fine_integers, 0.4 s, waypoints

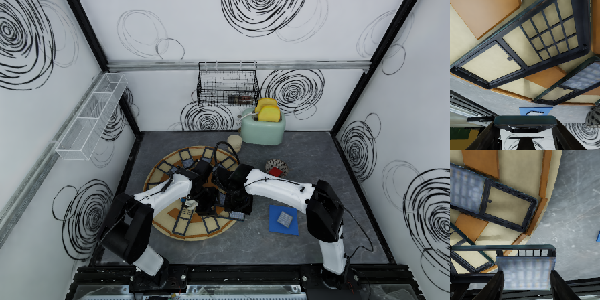R 216 18 101, -1 0 -100, -17 -98 0, 51. L 228 103 89, -8 -46 -88, 99 -16 0, 53. Camera -123 66 885, 64 0 -77, 0 -100 0
21572,1832,10138,-31269,2723,101,5088,22847,10299,8943,21151,18003,-5270,5328

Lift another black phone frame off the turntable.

21460,1656,9402,-31336,2525,145,4602,22847,10300,8943,21151,18003,-5270,4254
